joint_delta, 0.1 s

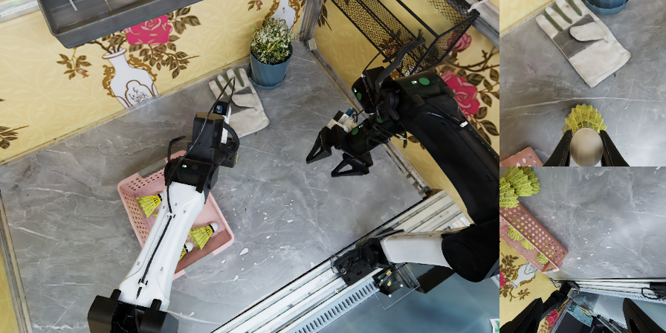R joints -12 88 78 -87 -36 25, 249 -257 194, 4 58 -81, -62 -62 -48, 77. L joints -41 128 111 -33 0 0, 444 -86 130, 48 -43 -76, -66 -75 0, 28. Camera 155 -3 754, 29 -17 -94, -48 -88 1

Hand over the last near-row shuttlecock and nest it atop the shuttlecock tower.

R500500500500500500501 L499502481531501499495
